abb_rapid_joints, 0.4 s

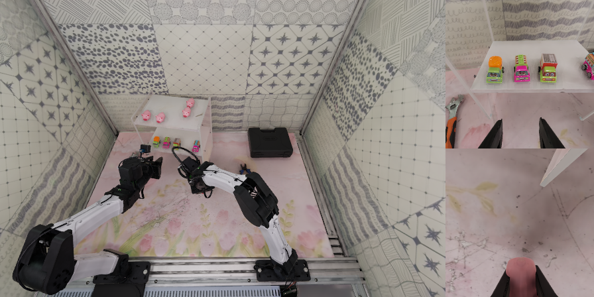R joints 48 123 94 -46 11 30, 336 16 49, 29 6 -96, 26 -97 2, 24. L joints -16 75 38 16 -6 1, 396 211 201, 92 -17 -35, -19 -98 -2, 40. Camera -119 -69 903, 63 -1 -77, -1 -100 1
T_ROB_R: MoveAbsJ [47.6,122.6,93.5,-46.2,10.6,30.4], vmax, fine, tool0;
T_ROB_R: g_MoveTo 24.4;
T_ROB_L: MoveAbsJ [-15.7,74.6,38.1,16.3,-5.7,0.8], vmax, fine, tool0;
T_ROB_L: g_MoveTo 40.1;

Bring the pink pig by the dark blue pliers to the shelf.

T_ROB_R: MoveAbsJ [48.0,123.0,94.1,-45.5,11.9,31.0], vmax, fine, tool0;
T_ROB_R: g_MoveTo 18.9;
T_ROB_L: MoveAbsJ [-15.7,74.6,38.1,16.5,-5.7,0.7], vmax, fine, tool0;
T_ROB_L: g_MoveTo 39.0;
